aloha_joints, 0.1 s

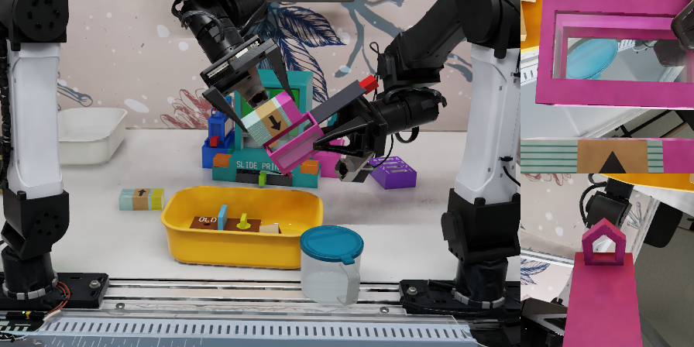R joints 16 90 53 -78 -79 45, 156 -91 182, -34 92 -17, -87 -38 -32, 34. L joints -49 96 92 -79 46 -52, 122 -14 233, -48 -54 -69, 17 -83 53, 76. Camera -704 -27 467, 93 2 -37, 3 -100 0
[-0.858, 1.673, 1.614, -1.386, 0.796, -0.911, 0.80, 0.277, 1.576, 0.930, -1.369, -1.375, 0.781, 0.36]

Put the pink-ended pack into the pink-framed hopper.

[-0.866, 1.676, 1.623, -1.355, 0.816, -0.929, 0.68, 0.262, 1.599, 0.908, -1.416, -1.381, 0.781, 0.24]
